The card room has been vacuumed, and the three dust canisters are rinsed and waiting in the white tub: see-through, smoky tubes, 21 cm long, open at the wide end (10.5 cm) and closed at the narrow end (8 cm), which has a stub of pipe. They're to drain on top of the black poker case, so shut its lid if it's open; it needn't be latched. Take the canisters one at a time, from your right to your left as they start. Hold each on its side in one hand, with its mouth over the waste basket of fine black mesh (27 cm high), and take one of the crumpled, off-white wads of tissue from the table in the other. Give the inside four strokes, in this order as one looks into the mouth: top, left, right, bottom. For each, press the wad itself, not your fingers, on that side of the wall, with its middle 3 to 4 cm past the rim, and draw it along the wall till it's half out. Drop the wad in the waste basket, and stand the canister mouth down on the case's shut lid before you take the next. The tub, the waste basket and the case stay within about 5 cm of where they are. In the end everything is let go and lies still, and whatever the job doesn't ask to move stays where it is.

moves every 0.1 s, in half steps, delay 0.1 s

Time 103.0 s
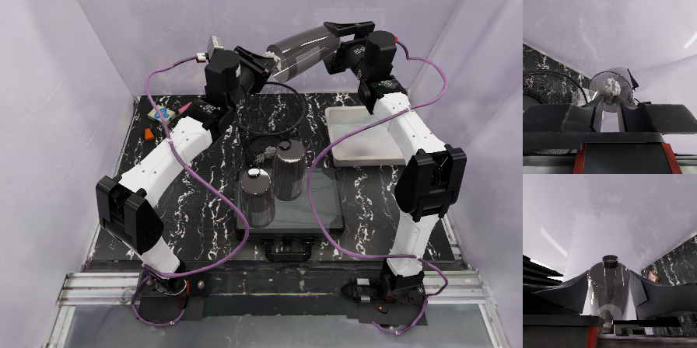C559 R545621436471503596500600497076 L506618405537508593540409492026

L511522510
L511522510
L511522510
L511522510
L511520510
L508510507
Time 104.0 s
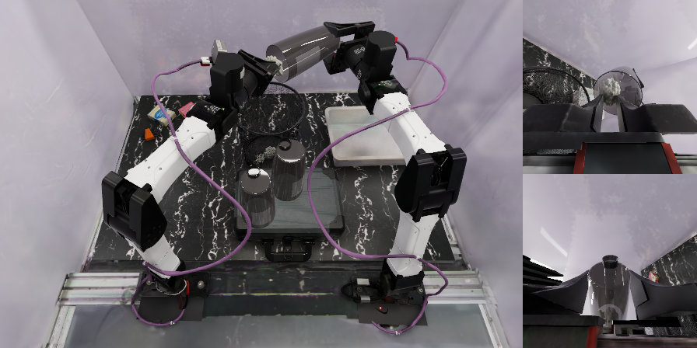C559 R545621436471503596500600497076 L507622406537510592539408494026

L499492497
L499494497
L499494497
L497494497
L497494497
L499494497
L516486508506506494490
L532476516511510487490
L547476528516512478490
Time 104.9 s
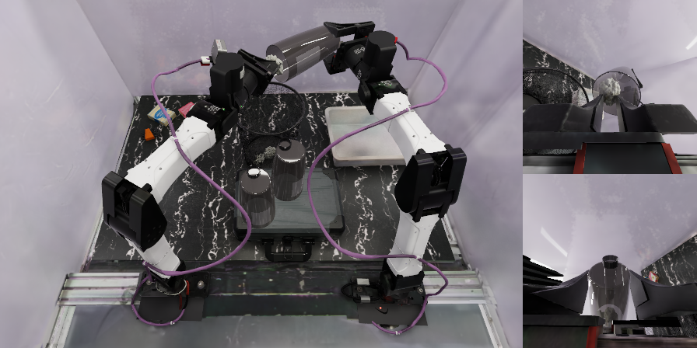C559 R545621436471503596500600497076 L508621407537508592538408492026

L557482538520514473490
L534486547518510473490
L505480551518508475490
L491474537515504482490
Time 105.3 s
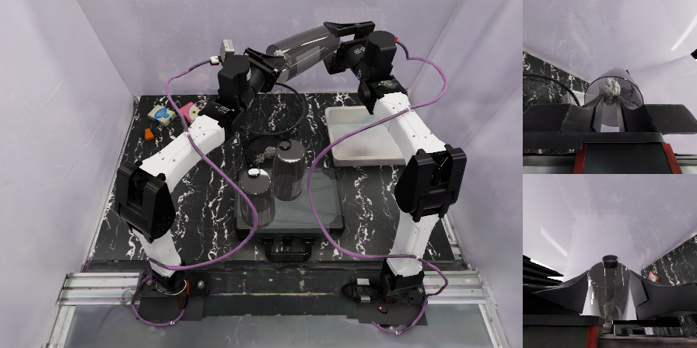C559 R545621436471503596500600497076 L514622412542498591528405486026

L489470524513504488490
L476464502509502499490
L466460488504502508490
L454466481500500513490
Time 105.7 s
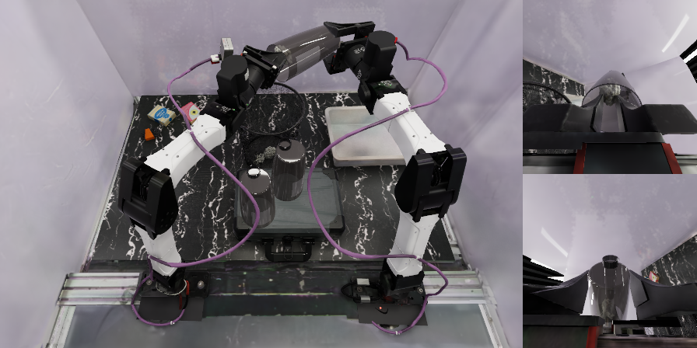C559 R545621436471503596500600496076 L513620414543494590524405482026

L445466476496500518490
L439466474496498518490
L441472474496498518490
L460482469495512515490
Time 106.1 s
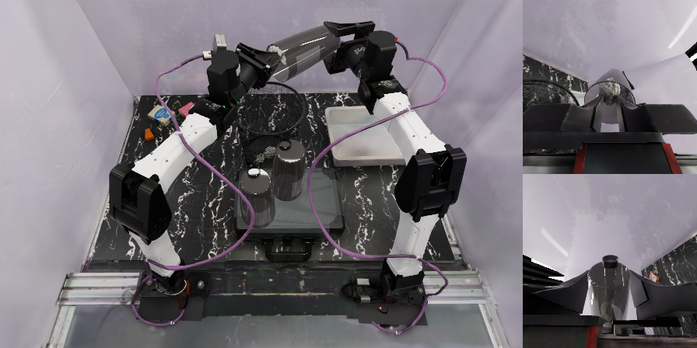C559 R545621436471503596500600497076 L508618410544500590531406485026

L481488459493526512490
L502498467492538505490
L522510476489546500490
L532504482493552495490
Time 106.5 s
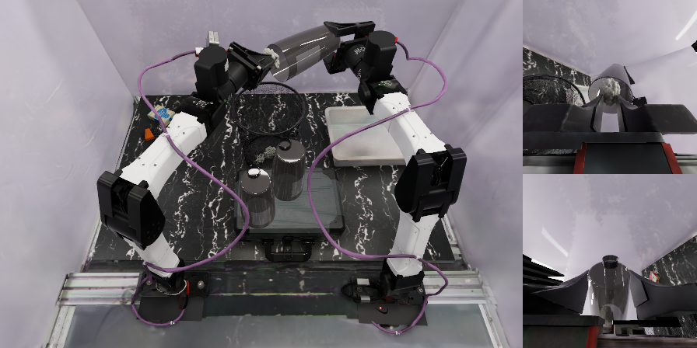C559 R545621436471503596500600497076 L506618406554505584532406485026

L536500488496554492490
L537506492497554490490
L537508492500554487490
L536498490505556485490
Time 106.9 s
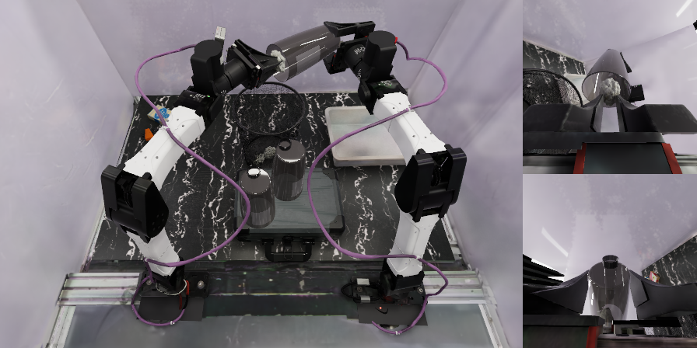C559 R545621436471503596500600497076 L511619405572504569524405481026

L534488489509556482490
L539484499514538480490
L545484510516520480490
L539474491515510488490
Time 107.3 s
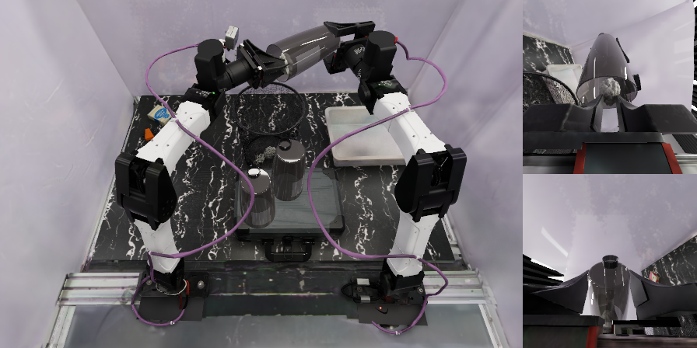C559 R545621436471503596500600497076 L516620405583496555512404475026

L533464474513504498490
L521464471510502502490
L510466478508502501490
L496468464504506506490
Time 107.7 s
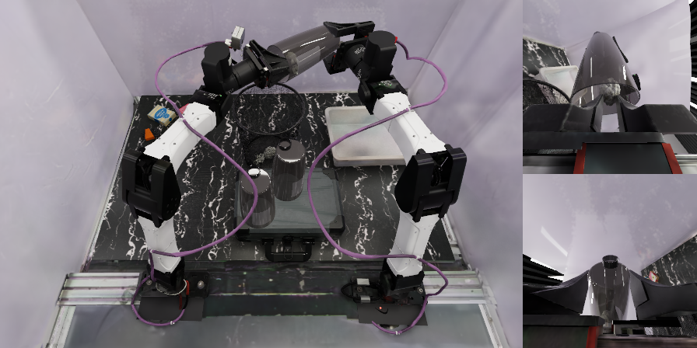C559 R545621436470503595500600497076 L519620405583494555511405472026

L486470450500512513490
L477470441496512516490
R506500502 L472470437494512517490
R506500502 L468472435494512517490
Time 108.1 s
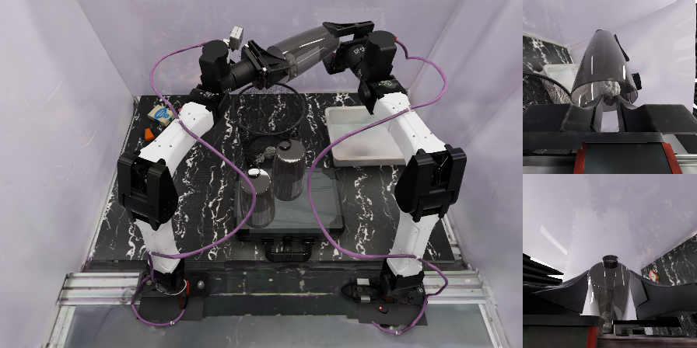C559 R544621435469503595500600497076 L516619402583500556516404475026

R506500502 L471476434494514517490
R504500501 L469490463510512519490
R506500502 L469500493527512520490
L479500511542508524490
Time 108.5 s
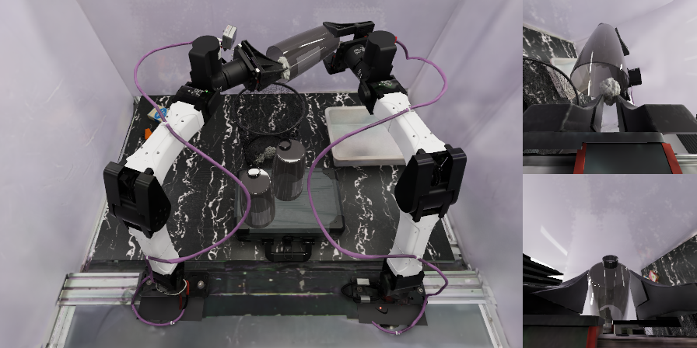C559 R544621436470503595500600497076 L513618398584506555523406474026

L489500517549502529490
L496500522551498529490
R494500498 L500506523552496534490
R494500498 L500510530551494536490
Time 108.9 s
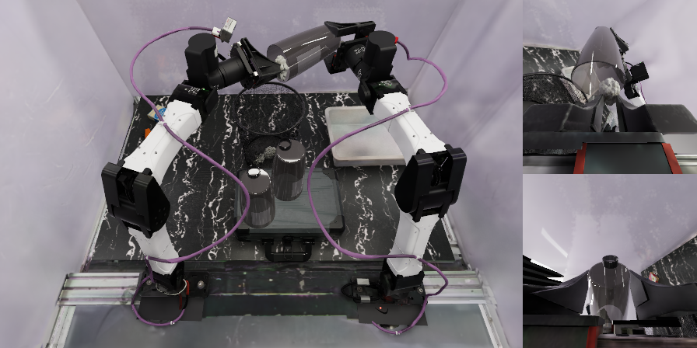C559 R545621436472503596500600497076 L511618399583504555534417455026

R494500498 L504510529551494536490
R494500498 L507514528550494537490
R494500498 L507520528548492539490
L505522532545492540490
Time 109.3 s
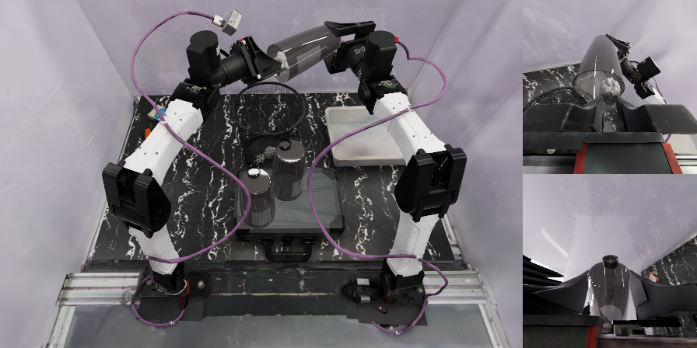C559 R545621436472503596500600497076 L512618401581503558546436438026

L504520531544490542490
L504518531544490542490
L504520531544490544490
L517524536532492529490
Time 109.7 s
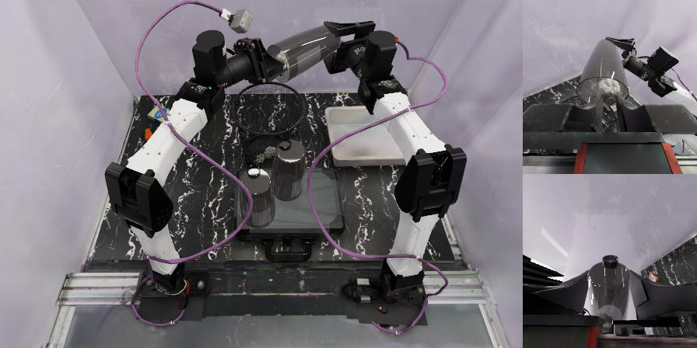C559 R545621436471503596500600497076 L513619404579503562558460429026

L530526541519494513490
L526544535506496513490
L518554528500496517490
L506536517502498513490
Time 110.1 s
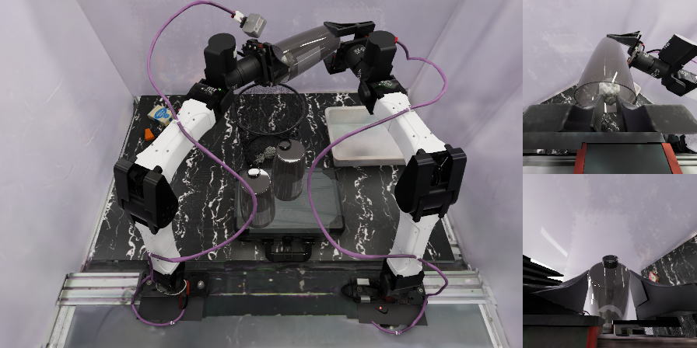C559 R545621436471503596500600497076 L517625408578506563561469427026

L500518511502498511490
L486500493500502511490
R502496501 L472488477498504510490
L465490468495506513490
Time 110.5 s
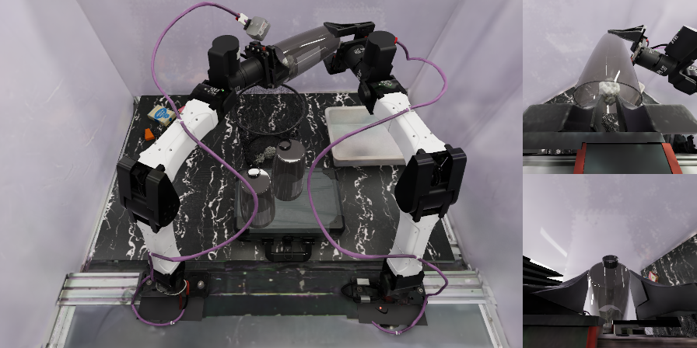C559 R545622436471504596501600496076 L516625408577507563562472427026

R500494500 L459490460491506514490
R500494500 L456492458490506516490
R502494501 L452494461490504516490
R504494501 L455484473493502508490
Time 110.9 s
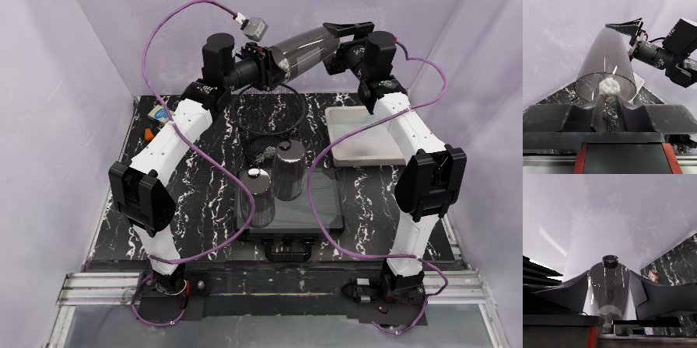C559 R544622436470504595501600496076 L512625403577514562563473427026

R502494501 L458472480494500498490
R500494500 L460468481497498497490
R500494500 L461470479496500499490
R502496501 L465478474
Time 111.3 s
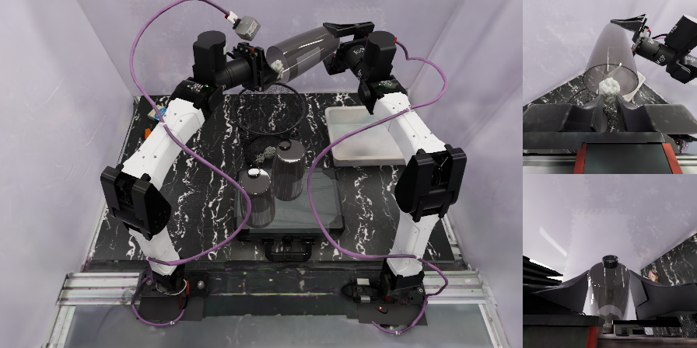C559 R544622436470504595500600496076 L507623402576516563565472429026

R502496501 L468484476495502502490
L471490479495500502490
L471494479494500504490
L471494481494502504490
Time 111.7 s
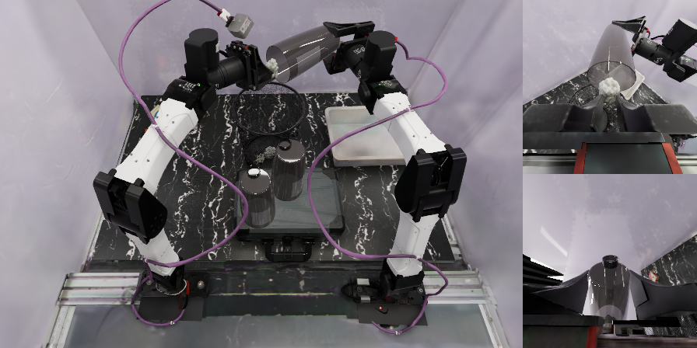C559 R545621436470503595500600497076 L504622400576517563565472430026

L471494481494502504490
L476494485497502503540
L484492486499502502540
L488488487502504501538
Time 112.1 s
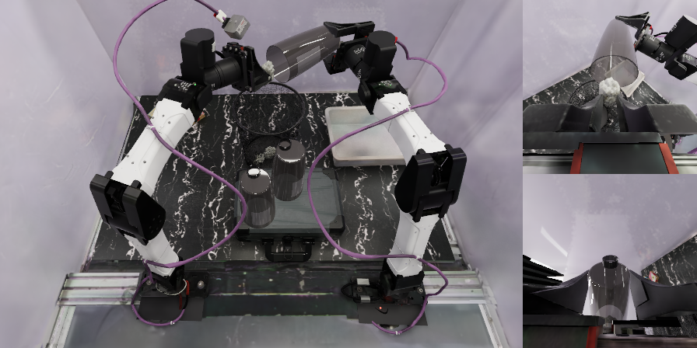C559 R545621436471503596500600497076 L502623399575520563566471431062

L490488488502504501505
L490490488
L489492490
L491492490
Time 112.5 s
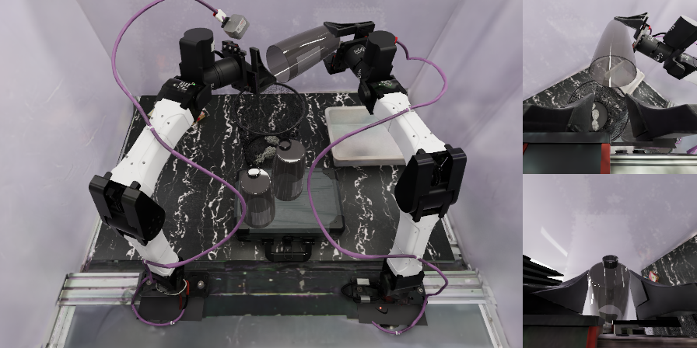C559 R545621436471503596500600497076 L502622399575520563565471430066

L492494493
L498498495
hold
L502504501
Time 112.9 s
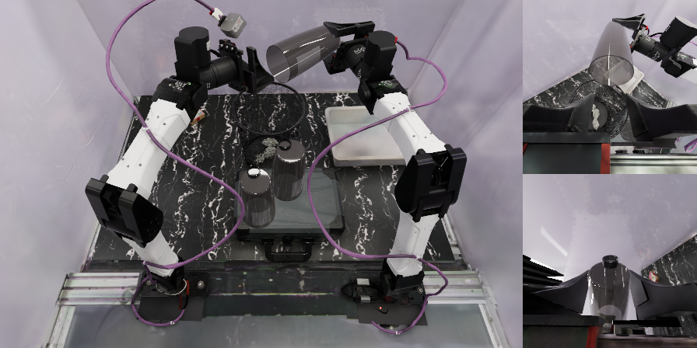C559 R545621436471503596500600497076 L501621397576519562565471429066

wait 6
R497490473503500492490 L471506504498488499500
R496480447505500487490 L441510504496478501500
R495470421507498481490 L413516506494468500500
R492466423509498482490 L419506507496470499500
